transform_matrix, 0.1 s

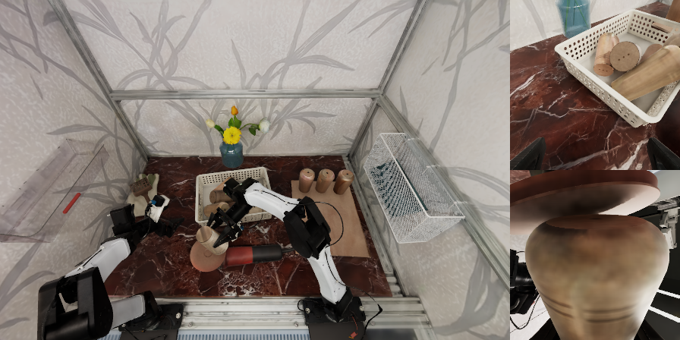R 196 98 193, -66 72 -22, -75 -64 16, 59. L 329 274 127, 69 -55 -48, -62 -78 1, 95. Camera -91 -45 878, 64 -1 -76, -4 -100 -1
right matrix: 0.026 -0.750 -0.661 0.196 -0.267 -0.642 0.719 0.098 -0.963 0.158 -0.216 0.193; gripper: 0.059
left matrix: 0.376 -0.624 0.686 0.329 -0.293 -0.782 -0.551 0.274 0.879 0.006 -0.476 0.127; gripper: 0.095

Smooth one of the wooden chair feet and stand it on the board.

right matrix: 0.043 -0.745 -0.666 0.198 -0.117 -0.666 0.737 0.103 -0.992 0.046 -0.115 0.223; gripper: 0.019
left matrix: 0.375 -0.625 0.685 0.329 -0.293 -0.781 -0.552 0.274 0.880 0.007 -0.476 0.127
